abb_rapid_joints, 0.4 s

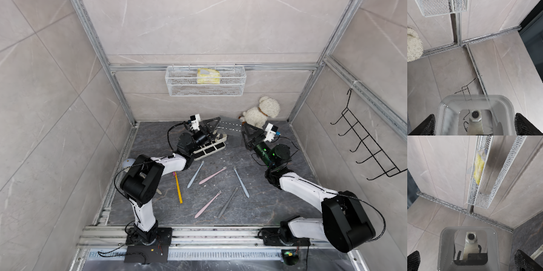R joints 20 75 34 54 -13 76, 370 -128 325, 81 54 23, 35 -12 -93, 94. L joints -30 104 57 67 22 -85, 412 -8 323, 56 -76 31, -35 13 93, 73. Camera -135 56 877, 65 1 -76, 0 -100 -1
T_ROB_R: MoveAbsJ [20.4,74.6,33.9,54.4,-13.5,76.1], vmax, fine, tool0;
T_ROB_R: g_MoveTo 94.0;
T_ROB_L: MoveAbsJ [-30.3,104.4,57.1,66.6,22.0,-85.2], vmax, fine, tool0;
T_ROB_L: g_MoveTo 73.4;

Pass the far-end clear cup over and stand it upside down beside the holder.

T_ROB_R: MoveAbsJ [23.0,77.0,35.8,54.6,-11.0,75.6], vmax, fine, tool0;
T_ROB_R: g_MoveTo 95.0;
T_ROB_L: g_MoveTo 32.6;
